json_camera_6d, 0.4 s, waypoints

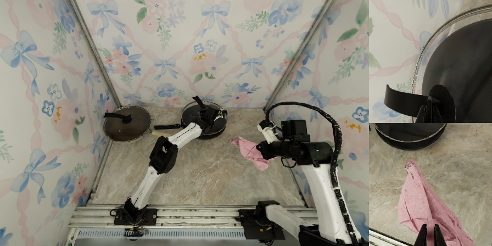R 337 108 683, -20 10 97, 94 -25 22, 9. L 143 -65 968, 13 -40 91, 28 89 35, 7. Camera 882, 1 -63 -77
{"right": {"position": [0.337, 0.108, 0.683], "rotation": [-0.264, -0.963, 0.049, 0.944, -0.247, 0.220], "gripper": 0.009}, "left": {"position": [0.143, -0.065, 0.968], "rotation": [0.951, -0.209, -0.226, 0.280, 0.894, 0.351], "gripper": 0.007}}

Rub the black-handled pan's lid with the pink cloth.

{"right": {"position": [0.337, 0.108, 0.683], "rotation": [-0.265, -0.963, 0.050, 0.943, -0.248, 0.222], "gripper": 0.000}, "left": {"position": [0.149, -0.075, 0.962], "rotation": [0.940, -0.221, -0.260, 0.310, 0.872, 0.379], "gripper": 0.000}}
